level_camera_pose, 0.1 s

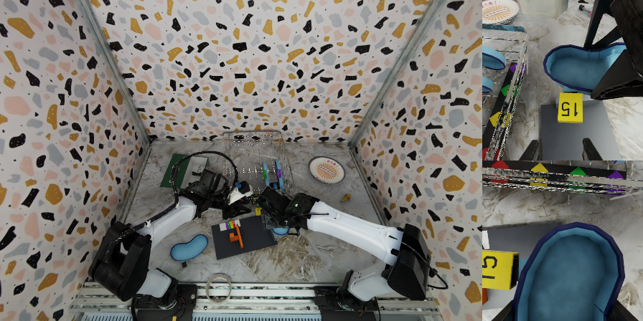R 136 725 339, -3 91 41, 99 -3 14, 69. L 32 704 371, 86 51 9, 14 -7 -99, 33. Camera 870, 1 77 64, 100 -2 0
R534681335497591541599497514069 L508676343586551509514493401033

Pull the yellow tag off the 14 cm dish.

R534681335497591541599497514055 L515678343591541505508495400037
